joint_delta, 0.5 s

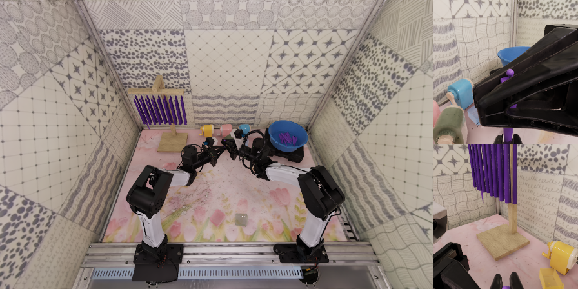R joints 29 105 61 43 -27 -1, 426 24 236, 56 83 -2, 83 -56 -1, 8. L joints -23 107 50 55 34 1, 418 28 193, 54 -84 -1, -84 -54 1, 7. Camera -119 61 881, 63 0 -77, 0 -100 0

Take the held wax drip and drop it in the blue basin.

R421487494485437497492 L587452422526524500515
